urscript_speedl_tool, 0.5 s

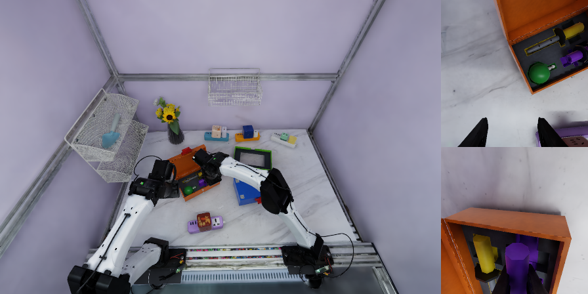R -57 814 476, -16 94 30, 46 34 -82, 18. L -214 708 355, -4 89 45, 100 0 8, 51. Camera 874, 0 77 64, 100 0 0

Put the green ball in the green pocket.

speedl(in_tool([0.001, 0.001, 0.003, 0.00, 0.00, 0.00]), a=5) # right
rq_move(249) # right
speedl(in_tool([-0.001, 0.000, 0.000, 0.00, 0.00, 0.00]), a=5) # left
rq_move(116) # left
